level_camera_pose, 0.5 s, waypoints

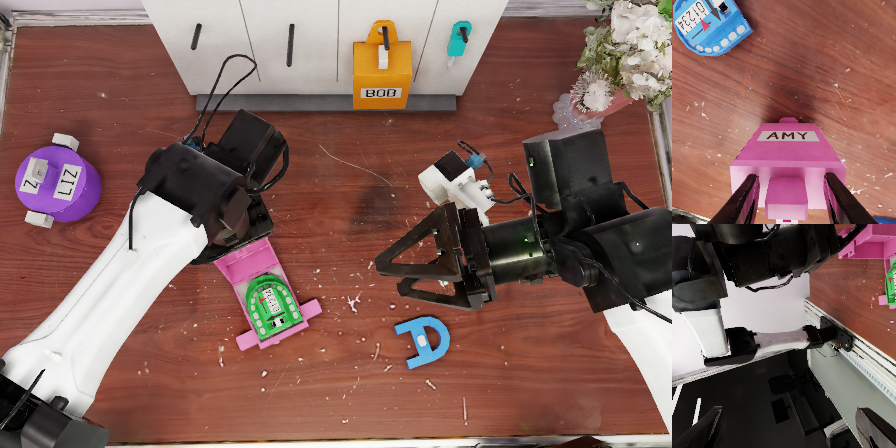R 69 546 85, -94 30 -15, 32 94 -13, 90. L -134 726 169, -7 100 7, 90 3 43, 46. Camera 859, 1 97 24, 100 -1 0
R517637271406530485532594487090 L467682292493600507590503543046

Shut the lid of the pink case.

R517637271406529484531594487090 L466681293494599511590500543046
